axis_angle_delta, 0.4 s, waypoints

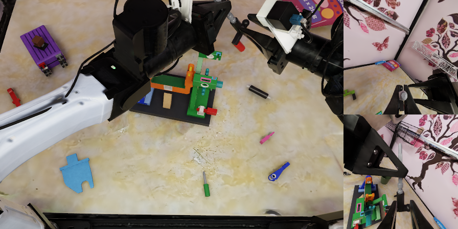R 364 -130 296, 64 75 -19, 74 -52 43, 25. L 380 -72 325, 66 -75 -4, -67 -61 43, 7. Camera -2 12 712, 41 1 -91, 1 -100 -1

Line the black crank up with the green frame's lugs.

right position: -1.3 -1.5 -0.9; rotation: -0.20 0.94 -0.29 2.0; gripper: 2.5
left position: 0.0 0.0 0.0; gripper: 0.0
